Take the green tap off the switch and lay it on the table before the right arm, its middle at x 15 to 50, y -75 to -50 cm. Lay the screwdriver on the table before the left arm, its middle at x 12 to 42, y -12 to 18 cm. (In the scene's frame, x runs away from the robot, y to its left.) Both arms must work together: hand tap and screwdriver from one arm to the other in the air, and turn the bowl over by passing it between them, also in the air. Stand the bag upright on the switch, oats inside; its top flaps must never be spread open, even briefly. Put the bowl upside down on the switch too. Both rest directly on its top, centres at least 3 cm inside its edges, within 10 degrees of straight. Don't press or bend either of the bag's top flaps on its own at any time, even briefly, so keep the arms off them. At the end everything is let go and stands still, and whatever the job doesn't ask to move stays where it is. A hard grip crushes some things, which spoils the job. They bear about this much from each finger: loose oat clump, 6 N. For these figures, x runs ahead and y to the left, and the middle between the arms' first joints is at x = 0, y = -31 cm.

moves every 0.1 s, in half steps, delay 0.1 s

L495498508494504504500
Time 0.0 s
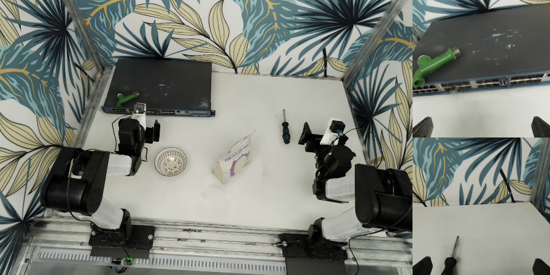C558 R602680373513509599599503486093 L444693388500538593599515494093

L491496517487510511500
L479488542470522524488
L470476562458534537488
L465476575443548548483
L465500567426556555489
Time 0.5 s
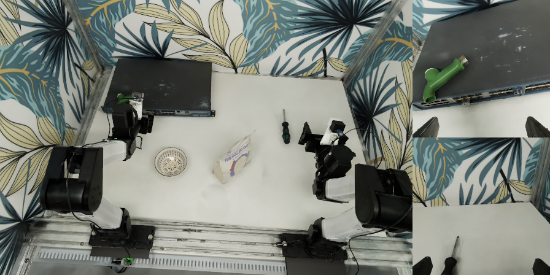C558 R602680373513509599599503486093 L437685400501548588595528484077

L468532552410560560483
L466546534402562561488
L469546516406558557487
L466540502411552550492
L472538478427540539493
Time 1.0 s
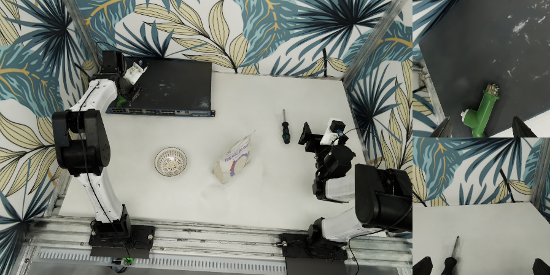C558 R602680373513509599599503486093 L430683421500581559569542442054

L476534466442530528500
L483532451457518517500
L489524459471510510500
L492516468480506505500
L495510482488504503500
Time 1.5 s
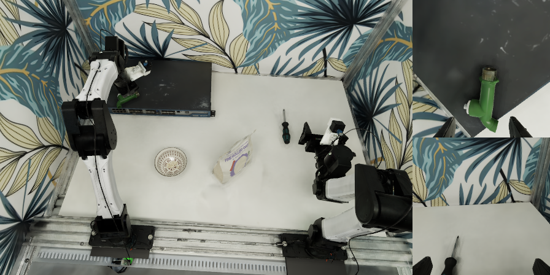C558 R602680373513509599599503486093 L427686418496592540557535425051

L495506490492502501500
L495506492494500500500
L496504494
L496504496
hold
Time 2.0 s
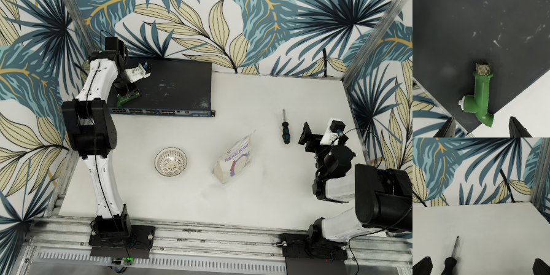C558 R602680373513509599599503486093 L427687416496593537556533424051

hold
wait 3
L501514508500502500500
L499528514
L498558528500506500500
L497578538502508500500
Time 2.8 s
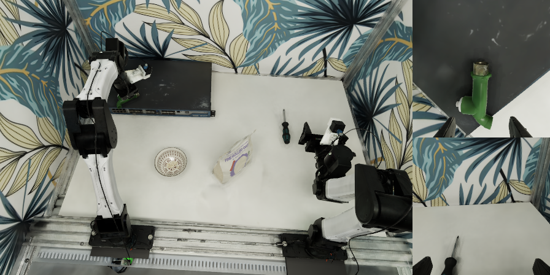C558 R602680373513509599599503486093 L426691417496593535555532423051

L497576538504508500500
L500564534504508498500
L504538522504506498495
L505520516506504498495
L507508510506504496492
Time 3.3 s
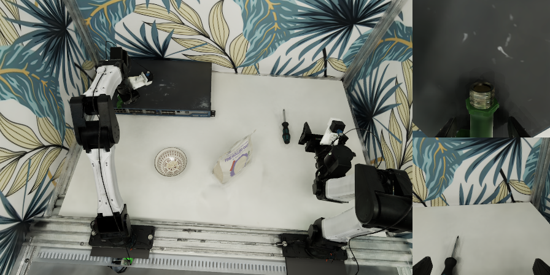C558 R602680373513509599599503486093 L425702422496593535553532421047

L507508508504502496494
L508510501502502496491
L508510499500502496494
L508512499500502496469
L508512499500502496472
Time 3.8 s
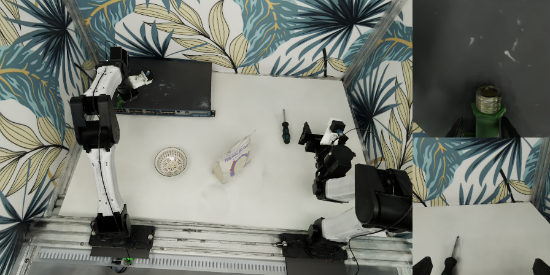C558 R602680373513509599599503486093 L425702423496593537552534422024

L508512497500502496485
L506512498500502496485
L506510496498502496485
R490492499500494502500 L506510496
R478482498498490504500 L506510496
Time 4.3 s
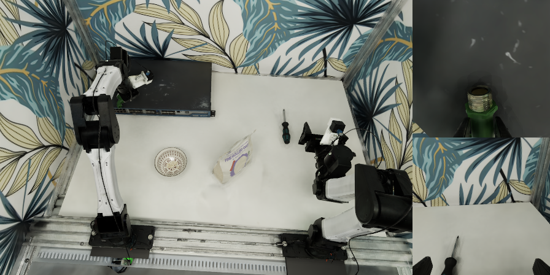C558 R602680373513509599599503486093 L425702424496593538552534422024

R452460495499476508500 L507492489
R425442495497464512500 L509472483
R396430499493448517500 L531430462497504486490
R378428502487440521500 L552390440496508476490
R368438501482434523500 L589354420497512460490
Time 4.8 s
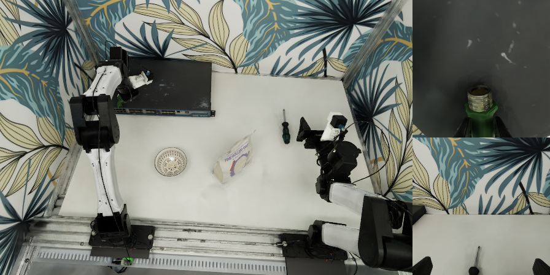C558 R589664372493503600600507507093 L427700420501594534552528420024

R362448498478432524500 L614330412502514448490
R359452492478430524500 L632328405502514438490
R359446486480428525500 L645344398497516432490
R358436480482426525500 L651358393491518430490
R358430476484426525500 L649364391489518429490
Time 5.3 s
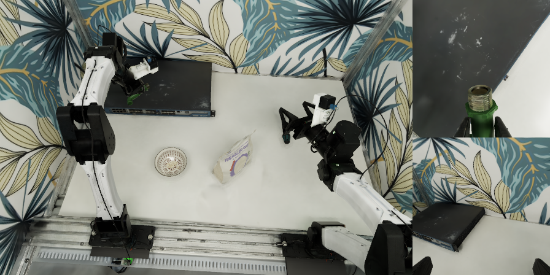C558 R564650372451505587586521547093 L448673406536587534552512415024

R354434474484424525500 L649358389491518426490
R354438470484422525500 L647350390493518426490
R355442466484422523500 L645344390493518426490
R355438464486420523500 L643340392493518424490
R365440463490424523500 L641342392493518424490
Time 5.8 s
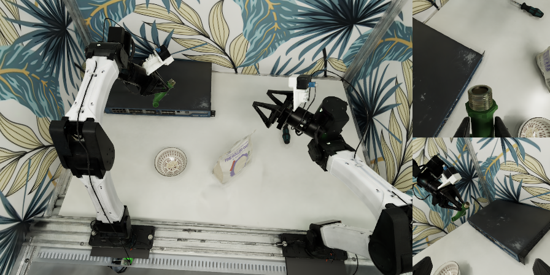C558 R536638369416502554551537577093 L475651389571566523542487410024

R377440464492430523500 L637340396495518424490
R410450470495446518500 L632338403499518426490
R436454474499458514500 L622336411501516428490
R467464480503474510500 L593358431502512440490
R483472487505486508500 L567376451505510452490
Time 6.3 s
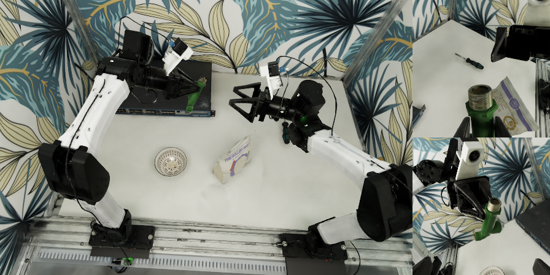C558 R518632365403494525520546587093 L500631371593534512524466409024

R489480491504492504500 L536404473508506467490
R492484495502494504500 L517428485509502479490
R492488495 L505444486509502487490
R492488497 L501454484511502489490
R494490498 L499458482511502491490
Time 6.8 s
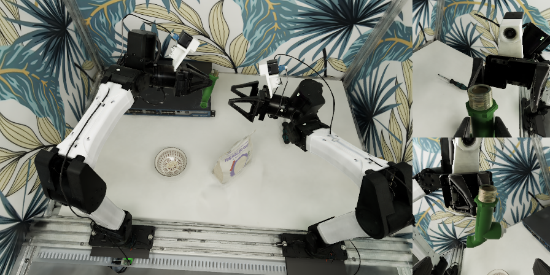C558 R518630364403492522516545588093 L505624370597524511519462409024

R496492500 L501460482512502493490
R498496500 L499460482512502495490
L499470488510502495490
L502482494506500498490
L502490500
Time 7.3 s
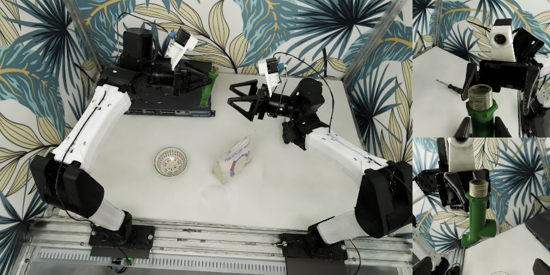C558 R517629364403492521515545588093 L504620368597520511517466408024

L502496500
hold
hold
hold
hold
hold
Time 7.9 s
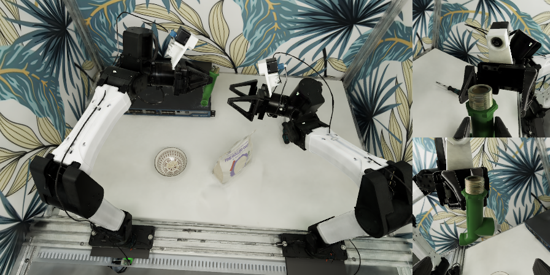C558 R517629364403492521515545588093 L505619368597520511517466407024

hold
hold
R486500505498496500500
R473498510494492500500
R445498516492488501500
R425498517490488501500
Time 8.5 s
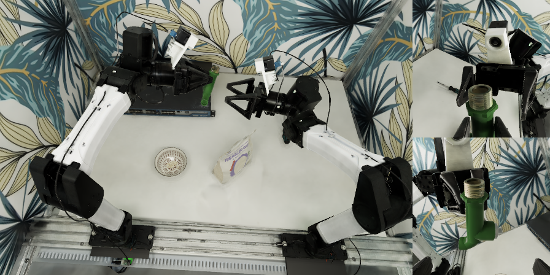C558 R513628366402491518512545588093 L505619368597520511518467407024

R431500513492492499500
R445502512492498499500
R475504514494504498490
R491506515494508498490
R499510512496508498483
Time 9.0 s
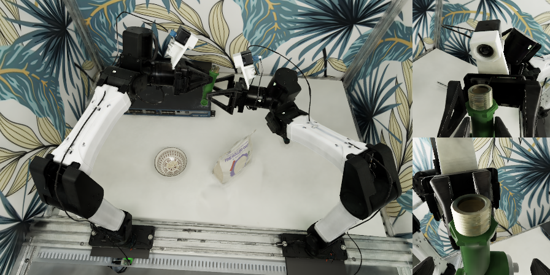C558 R502627366401491512506547588084 L505619368597520511518467407024

R501508510496506498488
R501508508496504498483
R501508508496504498488
R500506506498504498463
R500504504498502500469
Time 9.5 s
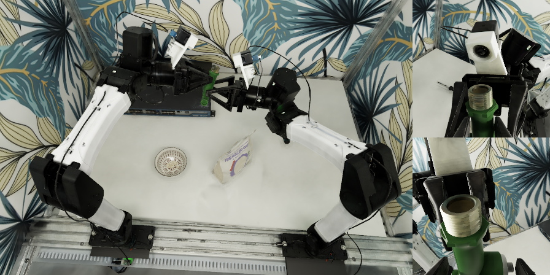C558 R502628368401492515509549587048 L505619368597520511518466407024

R500502500500500500484
R500502498500500500484
R500502498500500500484
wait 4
L500502502500500500528
L500502502500500500528
L500502502500500500520
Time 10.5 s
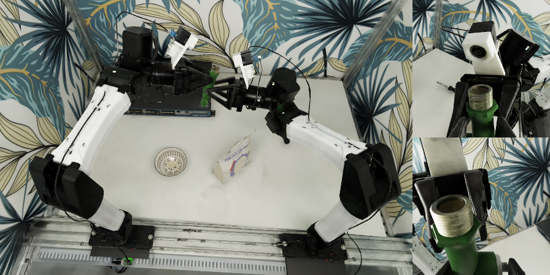C558 R502628368401492515509549587048 L505619368597520511518466408050

hold
hold
hold
R520498499 L482498499
R540500495 L466496496
R574498491495502488490 L434508478502498502506
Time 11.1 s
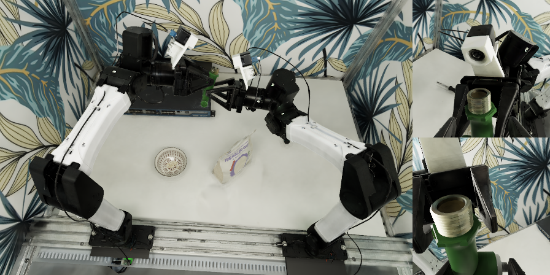C558 R502631368401494515510551585048 L504619368597520512518467407050

R601482487492506478490 L409520460502496504506
R609466480490508471490 L423570429506490506515
R599468475486506465490 L452620411507488508512
R589490484479506459490 L480656407507484510518
R591518488471506454490 L489650427515476511512
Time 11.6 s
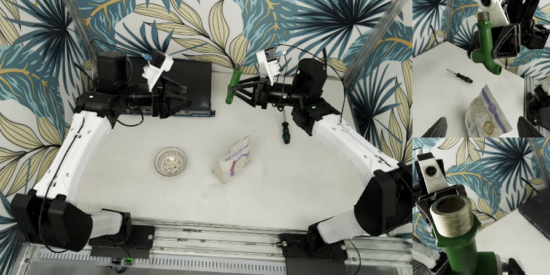C558 R522626369404511524527553580048 L489634354595524521528470409072

R605556481462508448490 L502644444521470513515
R619580476458512443490 L509642457523466512509
R632618465450512437490 L522644470523462510510
R641638454443510434490 L527646484521458509505
R645648448443510434490 L537640491520454505500
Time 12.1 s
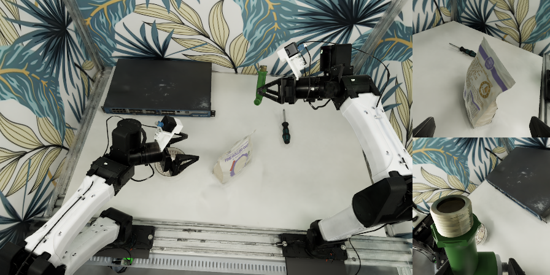C558 R546638370418549530555554564048 L494667336589530533539484410091

R643644446445508436490 L542624501522450502500
R639638450449508435490 L541600511524448498500
R640632460454508437490 L536578524524446494500
R640628468456510437490 L528546532525448488500
R644630470456512437490 L526520532527454480500
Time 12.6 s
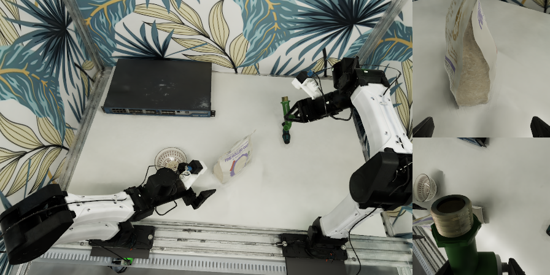C558 R573665367449584517581541542048 L505701328578542547553497415091

R644634468454514437490 L518488529526462474500
R648634470454516437490 L514472525522468472500
R651630474456516437490 L504460524516476473500
R653628479459518435490 L497466520511482479500
R625628483466516446490 L493474517505488486500
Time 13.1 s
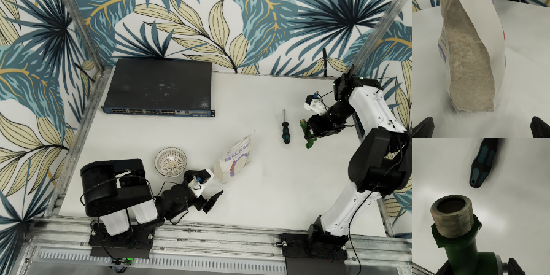C558 R601692364487599494596514525048 L509702331573530562564502423091

R597628485473514458490 L493486509501492492500
R557602488484510475490 L492498505500494496500
R534576494493506486490 L492500505
R518538497498504494490 L492502503
R512516497 L492508499
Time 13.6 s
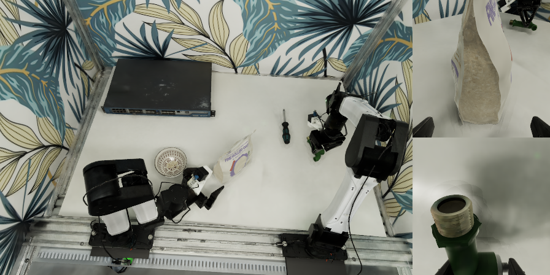C558 R612712363504599485598499521048 L509699332572525564567500425091

R507506491496504500490 L494510498
R503506484492504501490 L494512496
R503506480492506503490 L496508496
R501506480490504503490 L498506498
R499504482492504503490
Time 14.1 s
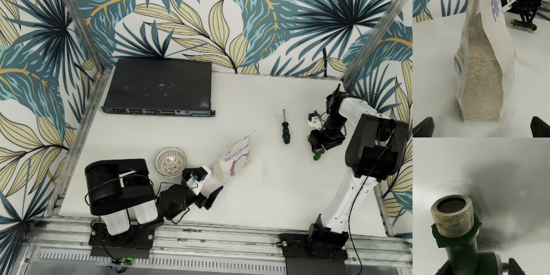C558 R613712363506599487598497520048 L508700332572526565567500426091

R497502486492502503490
R495498490
R496498494
hold
hold
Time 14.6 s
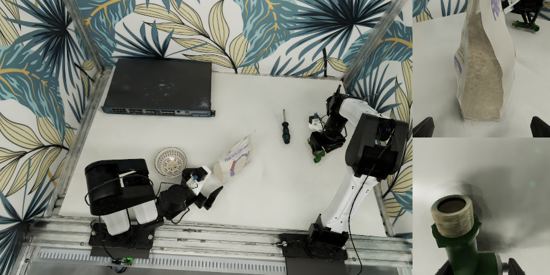C558 R613713361504598483598499519048 L508700332572526565567500426091

R500498504
R500498504
R500498504
R500498506
R500498506
R502498506
R502498504
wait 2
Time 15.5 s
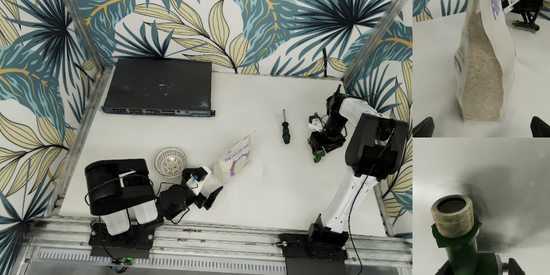C558 R613713361504598483598499519048 L508700332571527565567500426091

hold
R500500500502500500518 L510508503500496500500
R500500500502500500518 L521514509500490500500
R500500502502500500514 L538522525500490498500
L551518541502490494500
R498480504 L545510545503492490500
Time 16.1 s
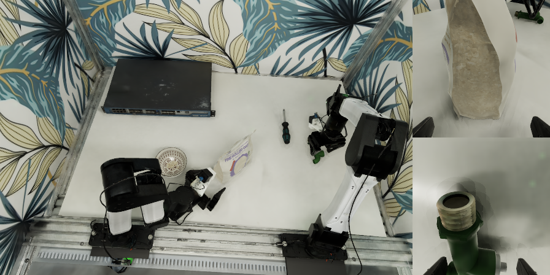C558 R613713361504598483598499519064 L513707333569531566568503427091

R498460506 L535502540503494490500
R497416514 L520492525503498490500
R495380516 L515486513503500490500
R495380508 L510484505503500492500
R489400493 L510486503502500494500
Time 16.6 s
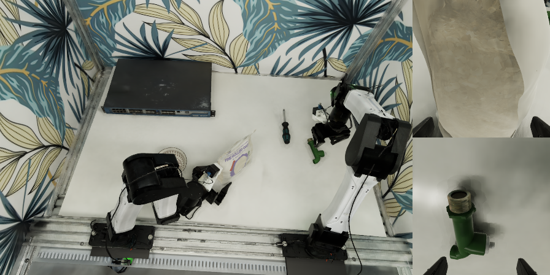C558 R614699368506599487598497518064 L516709338567530568571502430091

R484440477490500503500 L508486503502500494500
R484466477490500503500 L508488503502500494500
R487480481494500502500 L506490504502502496462
R491486489 L506490504502502496462
R492486495 L504494502502500496481
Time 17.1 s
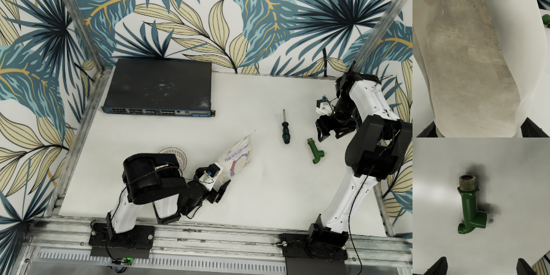C558 R613693365505598483598499518064 L517708339567528568571501429071

R494486496 L504494500502500496484
R494488498 L504494502502500496484
R496488500 L502494502502500498484
R498490502 L502494500
R498492502 L502494500
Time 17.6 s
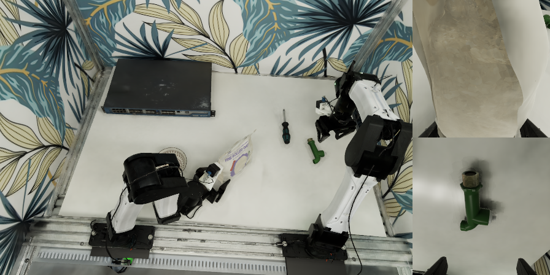C558 R613692365504598482598499518064 L517708339567528568571501429071

R498496502 L506468504503500492490
L508444505505500486490
L510406505507500483490
L511368507509498479490
L509348507508498477490
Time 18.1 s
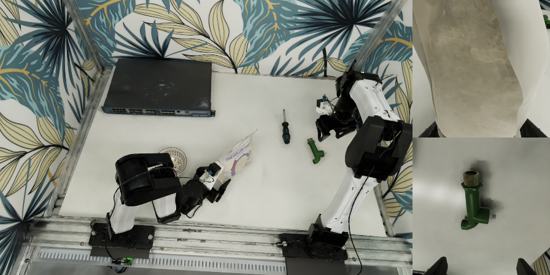C558 R612692365504598483598499518064 L518702339569527567570501428071

L505356508507496483490
L500408504502496494490
L496452502498498504490
L490500501495498512490
L490518499493498517490
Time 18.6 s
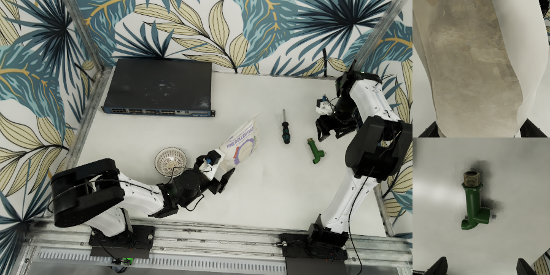C558 R612692365504598483598499518064 L518687339569525567570500428071

L496498500498498506490
L502474502502498494490
L508456505505498486490
L511448507507498481490
L511444509507496481490
